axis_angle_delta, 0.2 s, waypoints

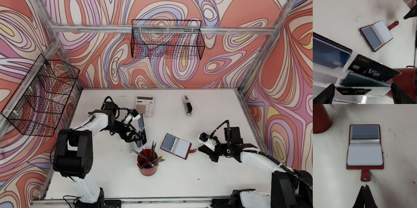R 250 -180 76, 32 66 -68, 90 -43 0, 0. L 324 149 105, 4 -74 -67, -79 -43 44, 85. Camera -115 59 891, 63 -2 -77, -1 -100 1

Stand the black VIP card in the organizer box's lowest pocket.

right position: 0.0 0.0 0.0
left position: -0.2 0.2 1.5; rotation: -0.24 -0.89 -0.40 9.0; gripper: 8.1
